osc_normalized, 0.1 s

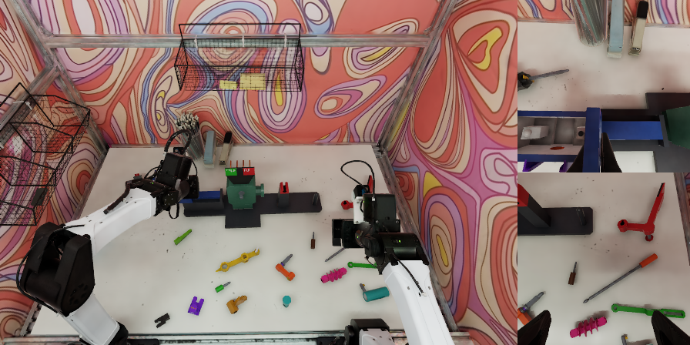R 255 -308 183, 61 -1 -79, -1 -100 1, 92. L 440 167 144, 70 0 -71, 2 -100 1, 6. Camera -129 -56 880, 64 0 -77, -1 -100 0

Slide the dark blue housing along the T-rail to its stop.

[0.000, 0.000, 0.000, 0.000, 0.000, 0.000, -1.00, 0.000, -0.016, 0.000, 0.000, 0.000, 0.000, 1.00]
